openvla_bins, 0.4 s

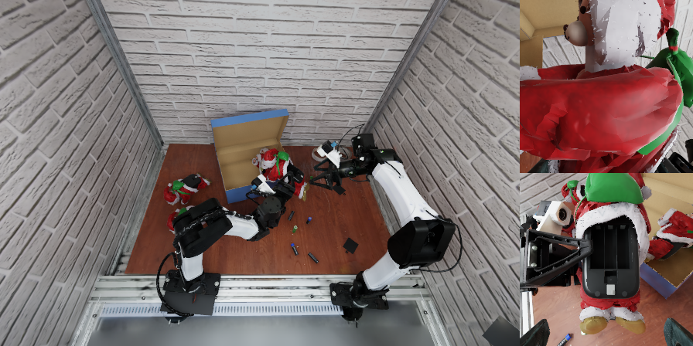R 207 6 777, -83 18 53, 37 -54 76, 92. L 103 22 816, 36 -78 51, 27 -44 -86, 68. Camera 886, 4 -61 -79

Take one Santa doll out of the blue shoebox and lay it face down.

128 128 128 128 128 128 253 129 129 128 127 127 127 157
